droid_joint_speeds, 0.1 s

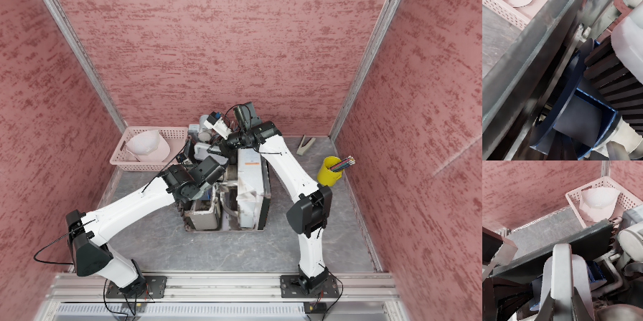R joints 29 114 124 -55 -43 -17, 380 40 314, 12 84 -52, 92 -29 -26, 15. L joints -51 92 89 -63 -34 -77, 302 82 228, 64 10 -76, 46 -85 27, 0. Camera -121 -68 885, 62 0 -79, 0 -100 0

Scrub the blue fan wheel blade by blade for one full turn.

[0.08, 0.32, 0.47, -0.11, 0.05, 0.07, 1.00, 0.00, 0.00, 0.00, 0.00, 0.00, 0.00, 1.00]
